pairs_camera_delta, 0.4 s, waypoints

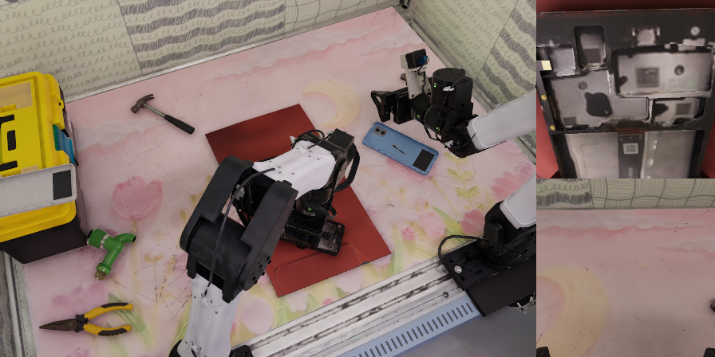R 282 -200 990, -38 -51 77, 92 -33 23, 91. L 78 101 891, -3 55 84, 32 -79 53, 73. Camera 837, 0 -52 -86

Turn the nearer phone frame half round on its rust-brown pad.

R: position x=+0 y=+0 z=+0 | L: position x=+3 y=-18 z=-22 rotation rx=+1.1 ry=+3.7 rz=+3.9 grip=-4
